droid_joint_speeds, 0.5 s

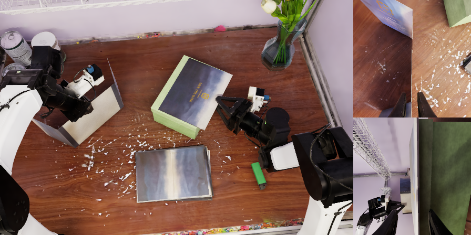R joints 10 117 39 72 -39 87, 425 -117 102, 64 76 -9, -7 -6 -100, 44. L joints 1 102 87 -59 13 42, 393 266 142, 25 -24 -94, -69 -73 0, 18. Camera 9 -6 874, 43 2 -90, 1 -100 -2

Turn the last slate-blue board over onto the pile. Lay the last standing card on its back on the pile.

[0.00, 0.00, 0.00, 0.00, 0.01, 0.00, 0.52, 0.00, 0.00, 0.00, 0.00, 0.00, 0.00, 0.81]
